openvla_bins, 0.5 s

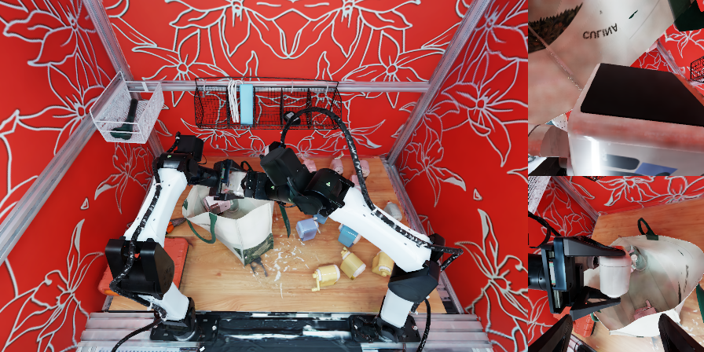R -20 25 677, -52 -5 85, 84 13 52, 78. L -69 26 751, 85 20 49, 13 -98 17, 77. Camera 880, 0 -65 -76

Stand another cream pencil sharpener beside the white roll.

128 128 128 128 128 128 219 129 129 128 127 128 128 101
